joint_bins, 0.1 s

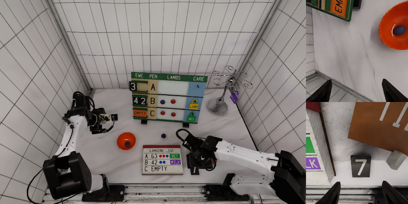R joints 51 71 40 -58 1 51, 117 -166 64, 1 1 -100, -1 -100 -1, 69. L joints 13 78 64 -52 18 95, 317 327 175, 45 -21 -87, -89 -13 -43, 81. Camera -142 57 885, 65 0 -76, 0 -100 -1

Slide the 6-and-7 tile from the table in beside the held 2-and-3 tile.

128 128 128 128 128 128 189 128 128 128 128 128 128 223
